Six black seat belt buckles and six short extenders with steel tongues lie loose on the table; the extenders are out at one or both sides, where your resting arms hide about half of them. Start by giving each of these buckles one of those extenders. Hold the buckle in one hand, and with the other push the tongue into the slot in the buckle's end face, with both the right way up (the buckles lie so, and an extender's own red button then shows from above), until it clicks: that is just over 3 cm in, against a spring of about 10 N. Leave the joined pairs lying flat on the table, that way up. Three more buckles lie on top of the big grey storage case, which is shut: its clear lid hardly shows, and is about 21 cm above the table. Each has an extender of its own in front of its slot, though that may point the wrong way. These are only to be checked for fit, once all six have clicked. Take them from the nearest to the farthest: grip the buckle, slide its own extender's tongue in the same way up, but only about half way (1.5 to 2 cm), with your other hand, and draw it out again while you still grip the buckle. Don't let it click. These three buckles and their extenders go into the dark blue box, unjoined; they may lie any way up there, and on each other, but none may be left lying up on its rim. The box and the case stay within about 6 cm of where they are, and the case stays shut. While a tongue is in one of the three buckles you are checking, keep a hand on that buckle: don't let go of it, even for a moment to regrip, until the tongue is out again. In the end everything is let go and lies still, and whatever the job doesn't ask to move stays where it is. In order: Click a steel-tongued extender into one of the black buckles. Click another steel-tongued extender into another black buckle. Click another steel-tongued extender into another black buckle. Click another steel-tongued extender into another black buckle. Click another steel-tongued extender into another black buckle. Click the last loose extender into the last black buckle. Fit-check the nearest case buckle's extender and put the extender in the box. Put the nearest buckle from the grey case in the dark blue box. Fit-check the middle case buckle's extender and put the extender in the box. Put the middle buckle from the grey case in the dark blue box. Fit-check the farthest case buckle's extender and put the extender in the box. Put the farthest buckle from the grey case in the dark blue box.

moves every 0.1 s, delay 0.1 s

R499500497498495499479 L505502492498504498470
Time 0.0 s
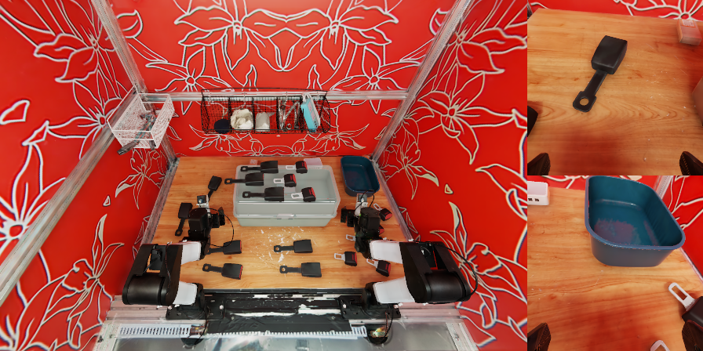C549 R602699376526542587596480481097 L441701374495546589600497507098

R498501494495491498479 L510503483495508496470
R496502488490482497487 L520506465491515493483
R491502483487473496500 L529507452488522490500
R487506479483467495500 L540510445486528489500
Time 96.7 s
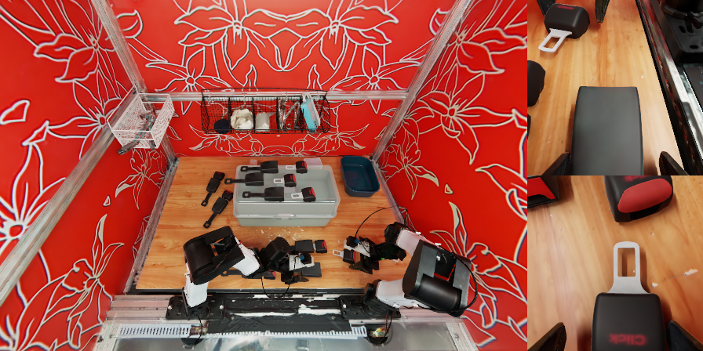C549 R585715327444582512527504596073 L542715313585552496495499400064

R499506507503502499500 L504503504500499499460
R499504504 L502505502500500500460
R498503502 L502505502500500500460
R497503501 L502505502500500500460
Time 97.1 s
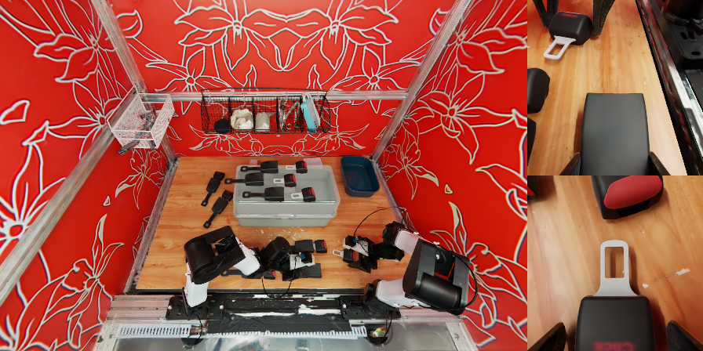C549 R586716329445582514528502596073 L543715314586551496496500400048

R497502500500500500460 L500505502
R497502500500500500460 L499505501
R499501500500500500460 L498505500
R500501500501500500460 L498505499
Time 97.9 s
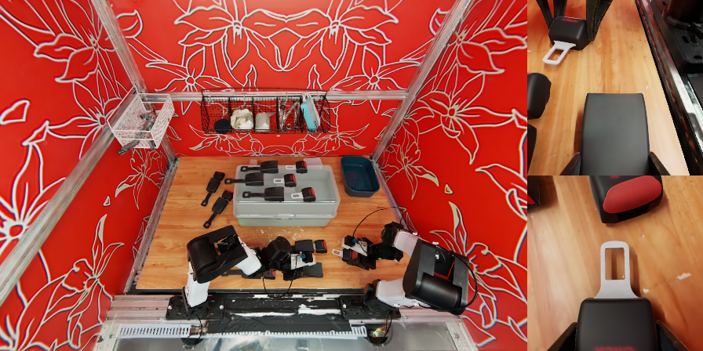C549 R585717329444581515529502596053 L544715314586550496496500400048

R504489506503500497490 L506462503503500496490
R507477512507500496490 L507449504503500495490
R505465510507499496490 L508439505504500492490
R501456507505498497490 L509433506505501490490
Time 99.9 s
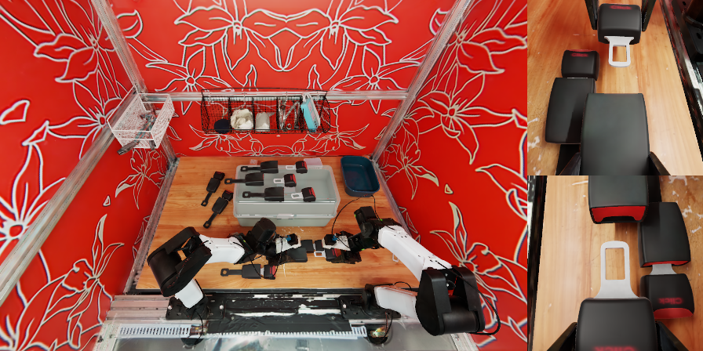C549 R563702326443582497499504600053 L529703325584555500503497400048

R499496503 L503491501503501496490
R499497501 L502497500
R499498500
hold
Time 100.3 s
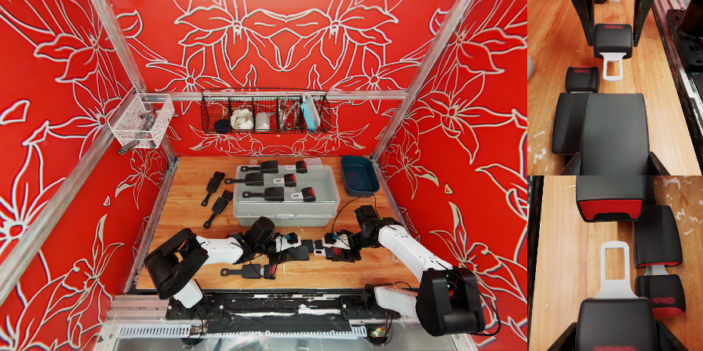C549 R563702326443582498499502600053 L530700325586552501502499400048

hold
hold
hold
R498501500
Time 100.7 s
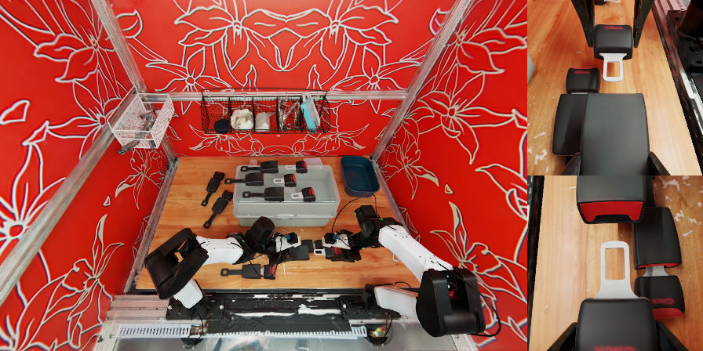C549 R563701326443582498499502600053 L530700325586551501502499400048

R496502500
R494503500
R493504500
R493504501
R494505500
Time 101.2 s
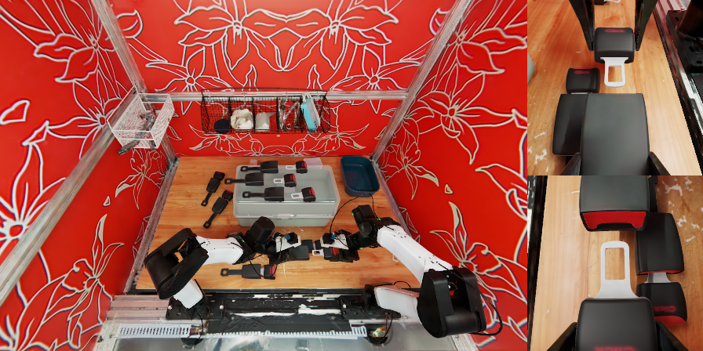C549 R561701326443582497498502600053 L530700325586551501502499400048

R494506500
R495506499
R496507499
R497507498
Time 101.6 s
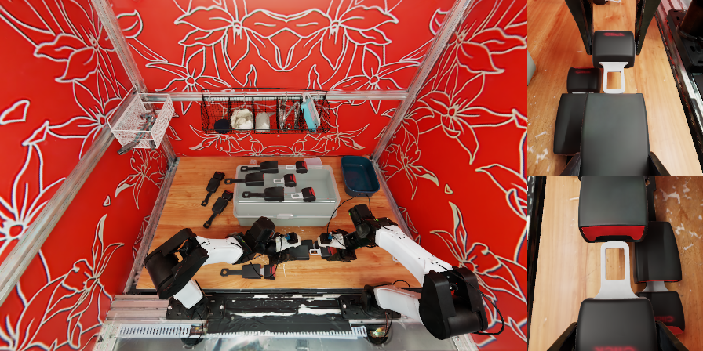C549 R558701327442582498498502600053 L530700325586552501502499400048

R497507498
R498506498
R498506499
R498506499
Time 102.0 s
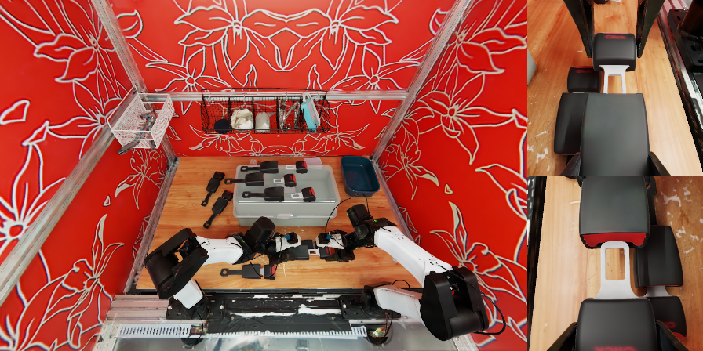C549 R557701326442582497499502600053 L530701325586552502502499400048

R497506499
R496506500
R497505500 L501498501
R497505500 L501498501
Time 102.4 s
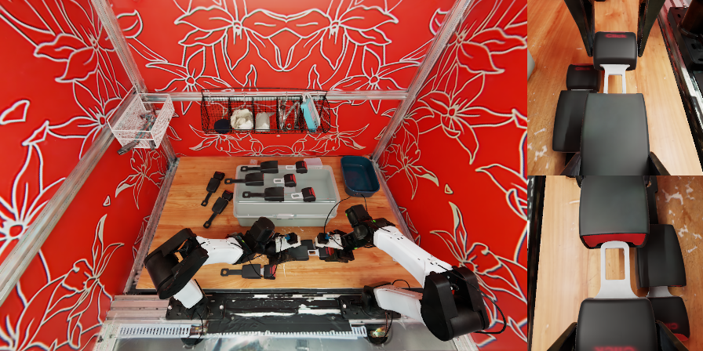C549 R557702326443582497500504600053 L529701325585553501502499400048

R498504499 L501497501
R498504499 L502497500
R498505499 L502497500
R498504499 L502497501
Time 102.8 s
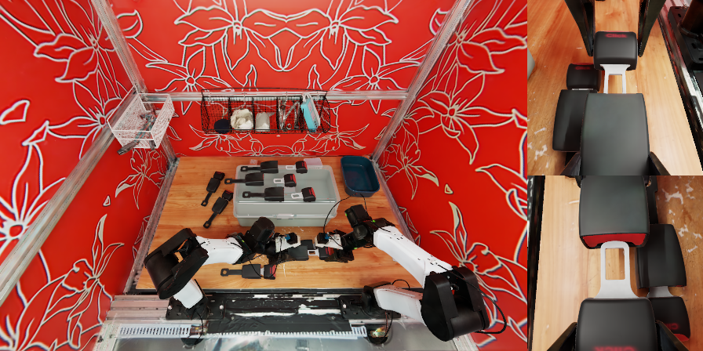C549 R557702326443582497500503600053 L529701325585553501502499400048

R498504499 L502497501
R499502500 L502496501
L502496501
L502496501
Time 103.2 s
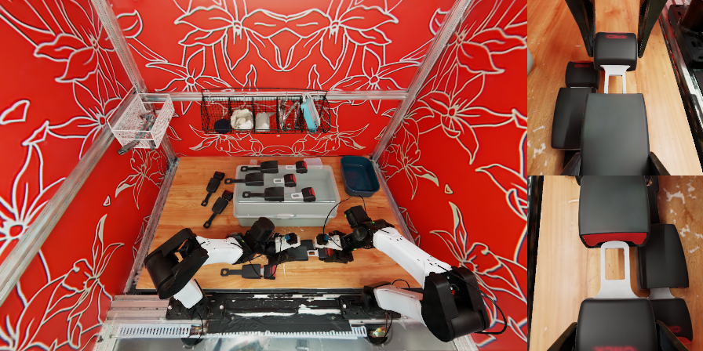C549 R557703326443582498500503600053 L529702325585553501502498400048

L502496501
L503496501
L502496501
R505500500 L502496501
R510500500 L502496501
R515500500 L502496501
R518501499
R515502497 L498504498498500502490
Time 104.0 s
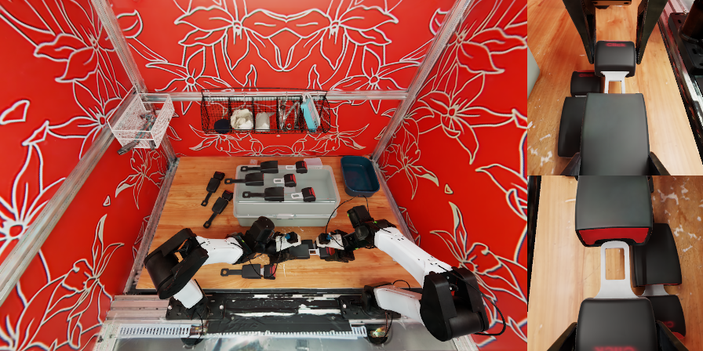C549 R559702327441581500500500600053 L530699326587549503502501400048

R510502495498499498490 L497506498497500503490
R506502495498499497490 L497506498497500503490
R505502496497500497490 L497506498497500503490
R505502496497500497490 L497505498498500503490
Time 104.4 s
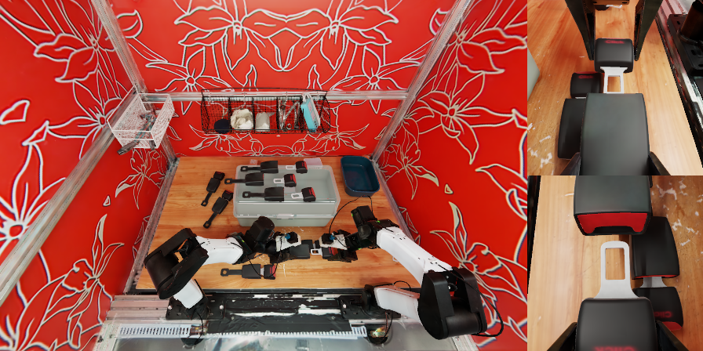C549 R560702327441581500499500600053 L530700326587550502502500400048

R506502497497501497490 L498504499
R506502498498501497490 L499503499
R504501499
R504501501
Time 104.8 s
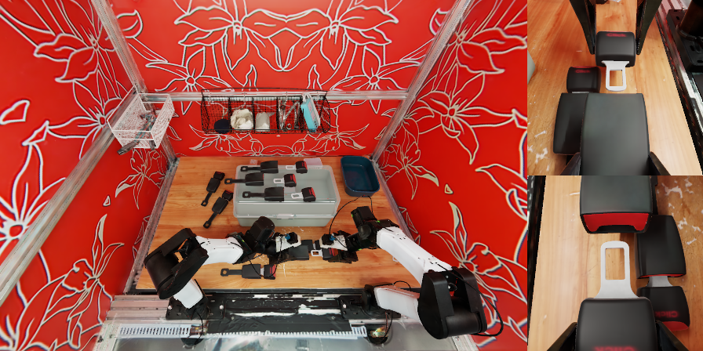C549 R560703326442581498499502600053 L530701325586552501502499400048

R503501502
R503500502
R502499503
R501499502
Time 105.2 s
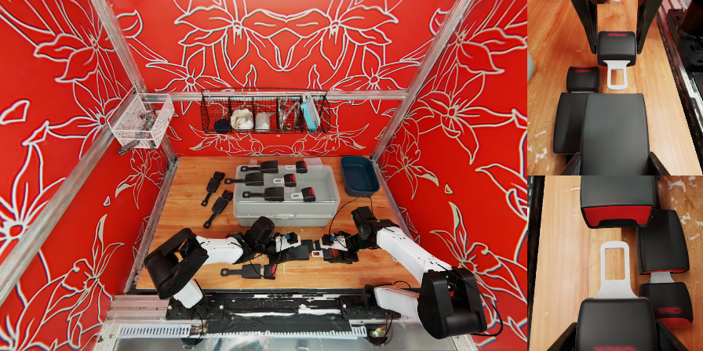C549 R561703326443582498500503600053 L530701325586552501502499400048

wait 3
R498500500
R496500500
R494500500
R493500501
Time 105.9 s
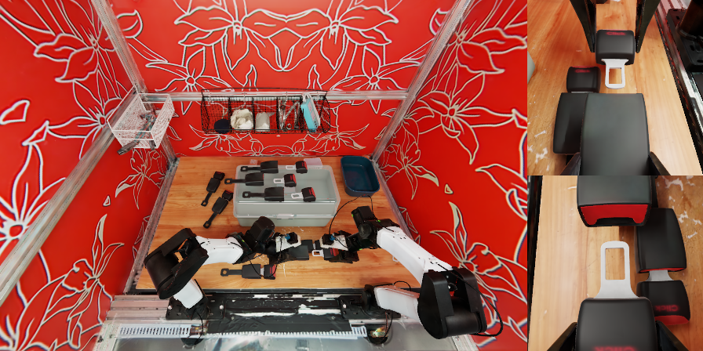C549 R561703326443582498500502600053 L530701325586552501502499400048

R492500501
R492500501
R493500501
R493500501
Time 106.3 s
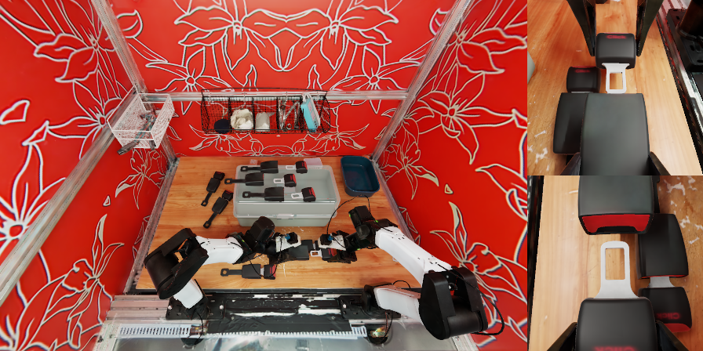C549 R559703326444582497499503600053 L530701325586552501502499400048

R494500501
R494500501
R495500501
R494500501
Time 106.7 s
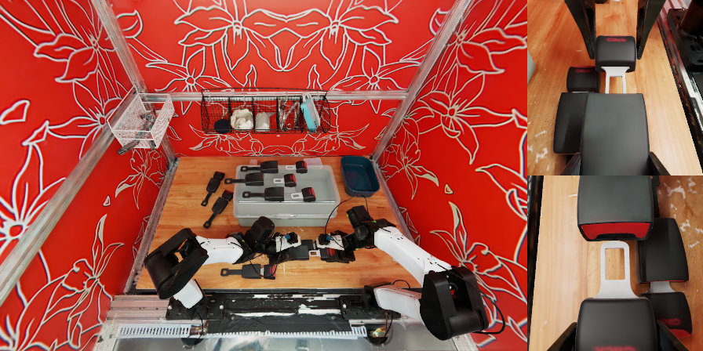C549 R558703326444583497499503600053 L530701325585552501502499400048

R494500501
R494500501
R496500501
R497500501
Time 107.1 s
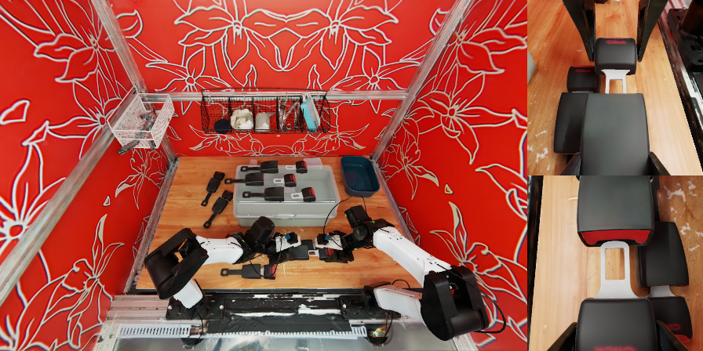C549 R557703326444583497500503600053 L530701325585552501502499400048

R497500500
R497500500
R498501500
hold
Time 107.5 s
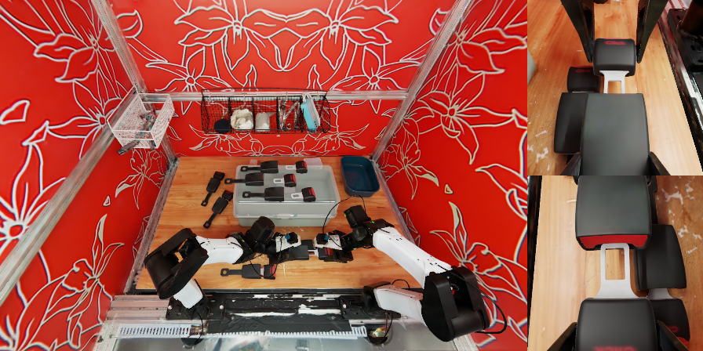C549 R556702327443582499500501600053 L530701325585552501502499400048

R500502498
R500502498
hold
hold
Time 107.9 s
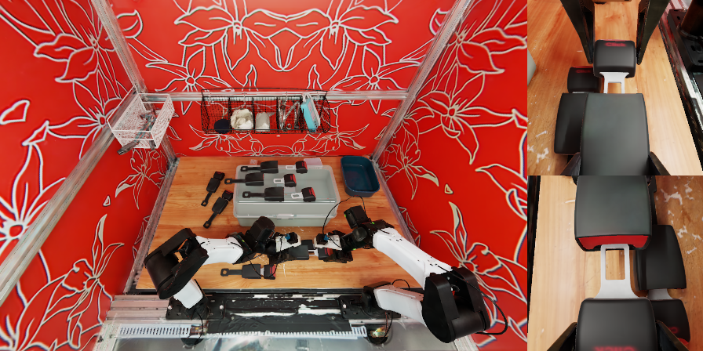C549 R556703326443582499500502600053 L530700325586552501502499400048

hold
R497500499
R493500499
R487500499
R484499500
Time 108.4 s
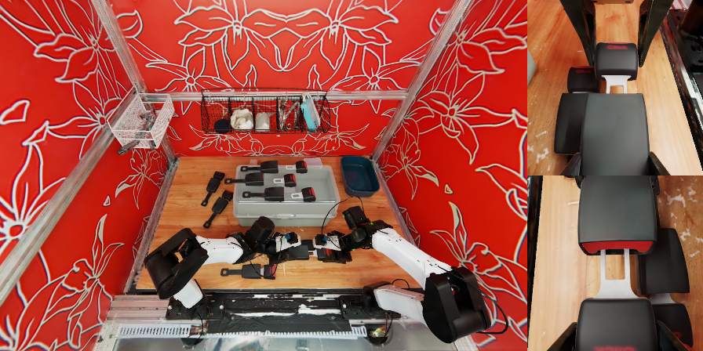C549 R554703326444583498499501600053 L530701325586552501502499400048

R481499500
R481499500
R477498500 L500498502
R474497501499501504490 L501496502
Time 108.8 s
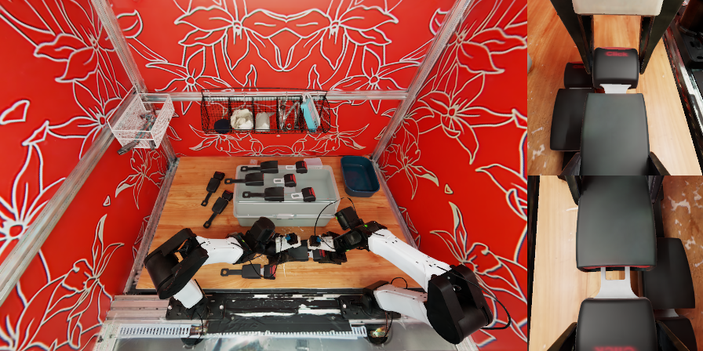C549 R551704325448585499500502600053 L529702324584554500502498400048

R478496502499500505490 L503494503501500497490
R483496502499500506490 L503494503501500497490
R488496502499499506490 L503494502501500497490
R489495502499498506490 L503494502501500497490
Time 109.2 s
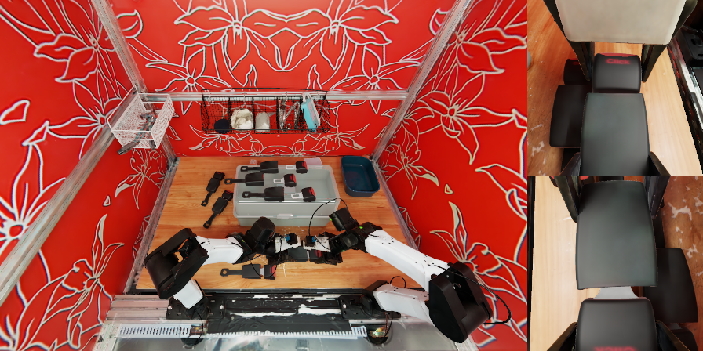C549 R548704325448585499502502600053 L529702325584554501502498400048

R489495501500498506490 L504494502502500497490
R489495501500498506490 L504494501501500497490
R497495501500498505490 L504494501501500497490
R504495501500498505490 L504494501501501497490
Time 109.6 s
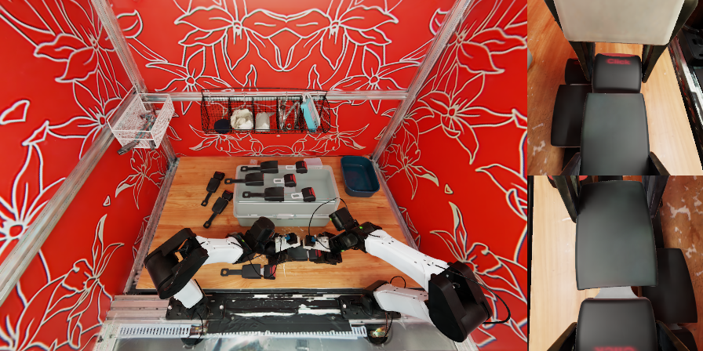C549 R548704325448585499502502600053 L529702325584554501502498400048

R508495501500498505490 L504494501501501497490
R511496499500497504490 L502496500
R509498497500497502490 L500499498
R507499496 L499501497
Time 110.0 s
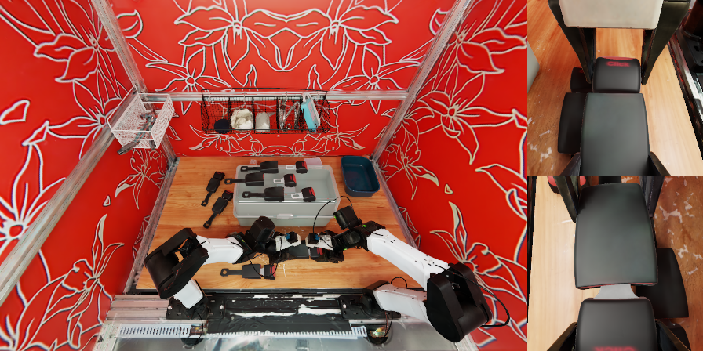C549 R549703327442582500502501600053 L530700326586551503503500400048

R506501496 L498502496
R505501496 L498503496
R505501496 L498503496
R505501496 L498503497
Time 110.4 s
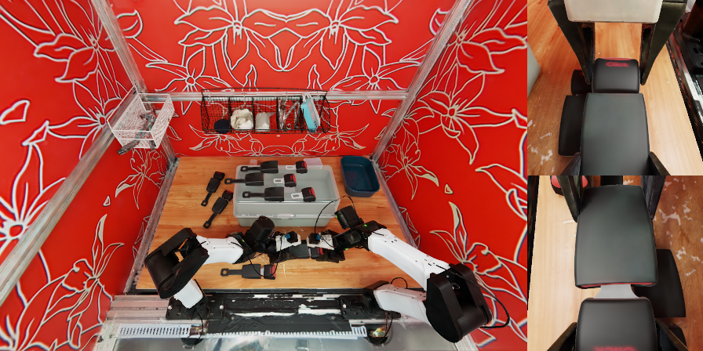C549 R549703327442581499500501600053 L530700326586551502502500400048

R505501497 L498503497
R505501498 L498503499
R504501499 L498503500
R503501500 L498503501
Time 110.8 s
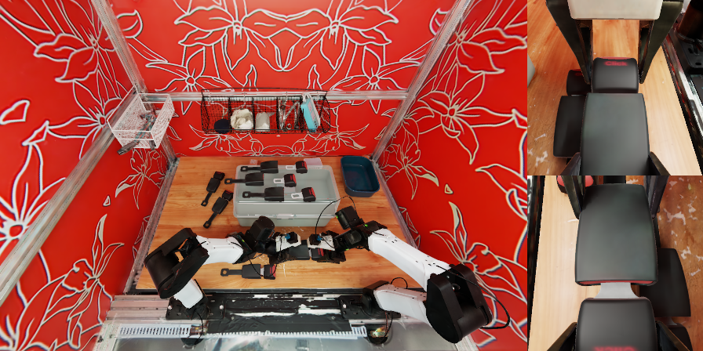C549 R550703326442582498499502600053 L530700325586551500501499400048

R502501500 L498503501
R502501501 L498503501
R502501501 L498503501
L498503501
L498503501
L498502501
L498503501
L498502501
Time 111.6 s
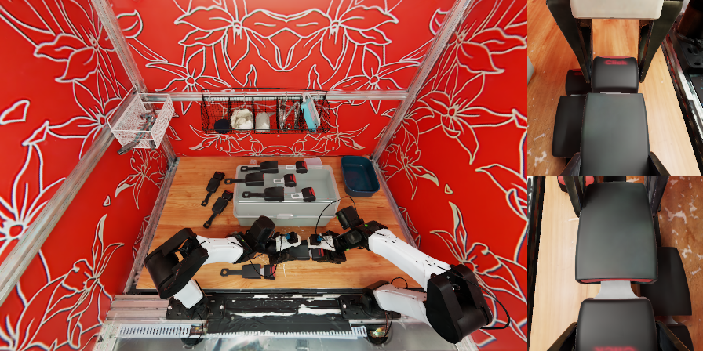C549 R550703326442582498499502600053 L530700325586551500501498400048

L498502501
L498502500
R501501500500500499522 L499502500
R501501500500500499522 L499502500
R501501500500501499520 L498502500
R498499501
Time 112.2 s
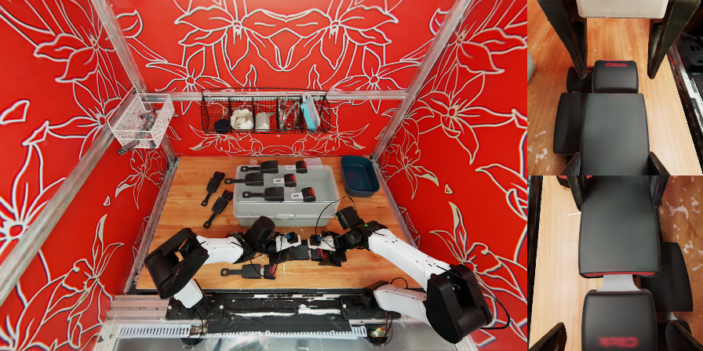C549 R551703326445583498500502600073 L530701325585553501502498400048

R497498501
R496498501 L501498499
R499492501 L501498499
R501487500 L501498499
R506479501 L508498495501498499490
R509474501499501502500 L515497491501496500490
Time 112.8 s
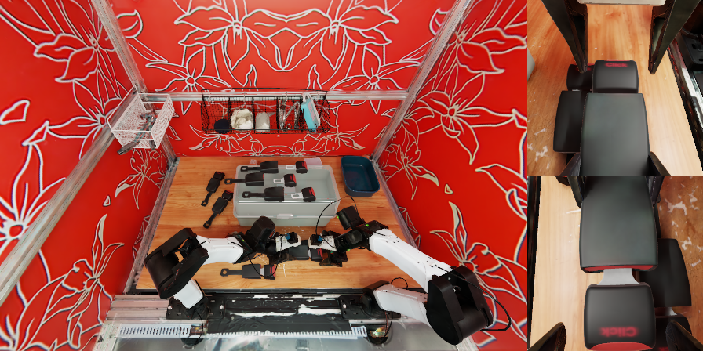C549 R552701326445583500501501600073 L530701325585553501502499400048

R514474500498503501500 L530497484500491501490
R517477496496505501500 L541497481499486501490
R523485495493511499500 L539501489500484501490
R527492496492515499500 L532508501500483500490
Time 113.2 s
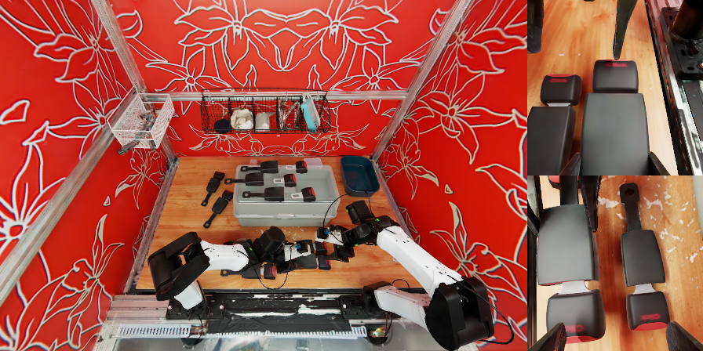C549 R559694329446584504510502599073 L540700314584555503504500400048

R531498498490519498500 L518514511499485500490
R534502500490522496500 L508515515499487500490
R535504501490524495500 L506508513500491499490
R536505502490525494500 L505502510501493497490
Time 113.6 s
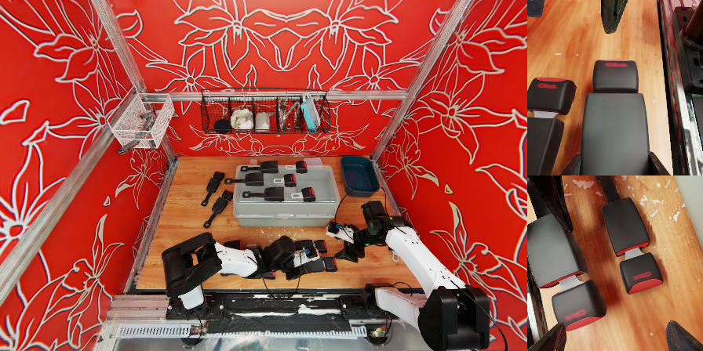C549 R569695330450586509533509594073 L543705316582557511513500401048

R537506502490525494500 L505501508501495498490
R538507502490526494500 L504503507500496498490
R538507503489526494500 L503505505500496499490
R538507503489526495500 L503505505500497499490
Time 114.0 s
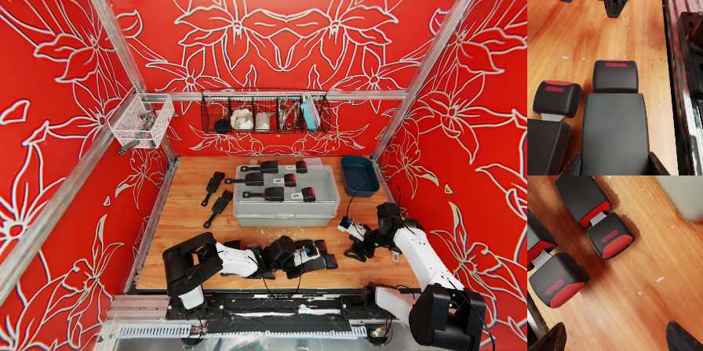C549 R582697332458589515558514580073 L544704317583555513515500401048

R538507504489526495500 L502512504
R538506504489526494500 L501518502
R538506505489526494500 L500524501
R539506506490527494500 L498527500
